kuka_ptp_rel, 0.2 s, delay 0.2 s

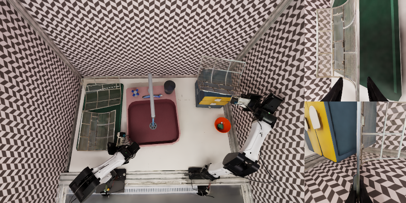R joints -36 101 102 -47 -30 -107, 432 -507 289, 78 5 -63, 63 -13 77, 2. L joints -47 76 30 -56 -54 -39, 190 300 74, 49 64 -59, -2 -67 -74, 38. Camera 89 27 1150, 35 0 -94, -1 -100 0

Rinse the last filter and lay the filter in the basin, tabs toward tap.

R: PTP_REL {A1 -0.44, A2 -1.03, A3 2.76, A4 -2.06, A5 -0.93, A6 0.23}
R: GRIP(0.0)
L: PTP_REL {A1 -4.44, A2 1.18, A3 2.79, A4 -6.19, A5 1.48, A6 -6.20}
L: GRIP(37.8)
